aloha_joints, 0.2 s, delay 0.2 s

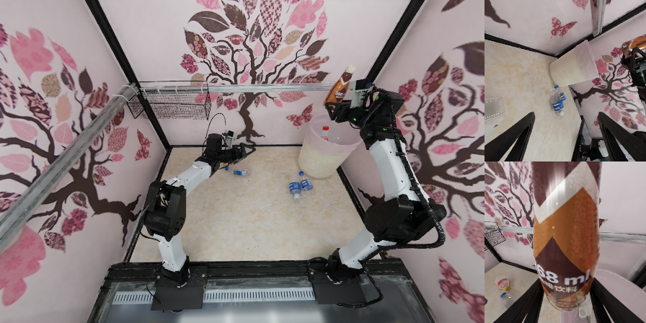R joints -12 101 109 -15 -31 0, 529 -328 456, 94 33 -10, 33 -94 -6, 58. L joints -18 109 81 7 47 -45, 461 22 245, 38 -89 -26, -37 -40 84, 89. Camera -55 59 799, 64 -1 -77, -2 -100 0
[-0.318, 1.901, 1.412, 0.116, 0.827, -0.779, 0.99, -0.206, 1.771, 1.905, -0.254, -0.547, -0.005, 0.65]

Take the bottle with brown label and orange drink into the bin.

[-0.241, 1.858, 1.412, -0.108, 0.526, -0.992, 1.00, -0.254, 2.012, 2.067, -0.425, -0.412, -0.121, 0.50]
